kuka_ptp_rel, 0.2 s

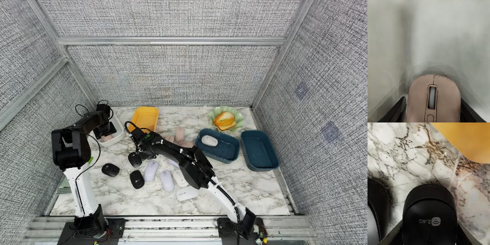R joints 53 147 129 -51 5 13, 358 148 18, 29 22 -93, 62 -79 0, 59. L joints 9 131 101 -45 -18 -25, 481 433 23, 19 35 -92, 61 -78 -17, 64. Camera -59 -53 797, 64 0 -77, 0 -100 0

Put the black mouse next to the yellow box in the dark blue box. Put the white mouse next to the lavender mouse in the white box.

R: GRIP(34.5)
L: PTP_REL {A1 -0.25, A2 -0.77, A3 2.36, A4 -3.14, A5 -0.06, A6 -0.22}
L: GRIP(64.1)
